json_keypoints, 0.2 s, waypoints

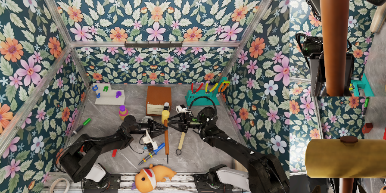R 233 -65 253, 7 100 -4, -9 -4 -100, 41. L 194 -34 244, -7 -100 6, -10 -5 -99, 17. Camera -119 66 889, 64 1 -77, 0 -100 -1
{"right": {"points": [224.5, -184.2, 258.6, 235.7, -63.5, 283.8, 230.1, -65.7, 223.0]}, "left": {"points": [202.4, 85.9, 237.6, 191.8, -34.5, 226.2, 195.5, -32.7, 262.5]}}

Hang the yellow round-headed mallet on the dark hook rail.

{"right": {"points": [219.6, -200.1, 250.8, 230.2, -79.1, 274.7, 223.5, -82.0, 213.8]}, "left": {"points": [202.4, 85.9, 237.6, 192.7, -34.1, 234.4, 194.7, -33.1, 254.3]}}
